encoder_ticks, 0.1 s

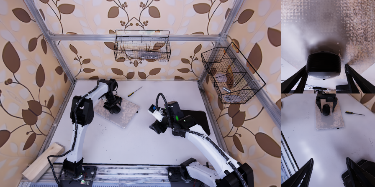R joints 26 62 50 -40 -17 -22, 240 -130 175, 39 54 -75, 81 -58 0, 76. L joints -17 138 118 -74 12 -71, 423 144 32, -12 -17 -98, 82 -58 1, 83. Camera -130 -58 888, 63 2 -77, 1 -100 -1
2346,2756,2615,1598,1851,1797,76,1854,3617,3391,1204,2187,1236,83

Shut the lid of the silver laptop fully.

2346,2756,2615,1598,1851,1797,76,1855,3624,3408,1179,2187,1237,83
